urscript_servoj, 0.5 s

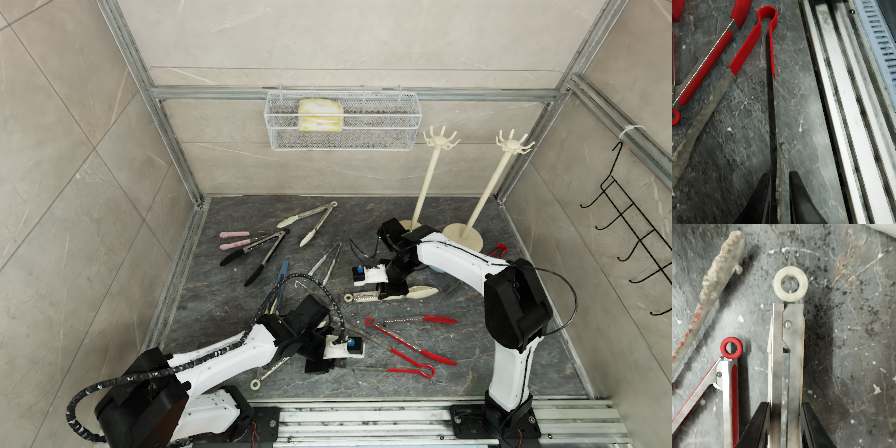R joints 31 113 86 -57 -18 -62, 308 -58 70, -8 31 -95, 100 8 -6, 24. L joints -46 70 32 -25 30 44, 122 56 72, -9 -64 -76, -99 13 0, 14. Camera -115 85 886, 64 -2 -77, -1 -100 1
servoj([0.5491, 1.9759, 1.4937, -0.9940, -0.3143, -1.0841]) # right
rq_move(190) # right
servoj([-0.7981, 1.2244, 0.5657, -0.4412, 0.5225, 0.7729]) # left
rq_move(217) # left

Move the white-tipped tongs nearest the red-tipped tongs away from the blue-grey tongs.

servoj([0.5480, 1.9244, 1.5266, -1.0226, -0.3107, -1.0858]) # right
rq_move(255) # right
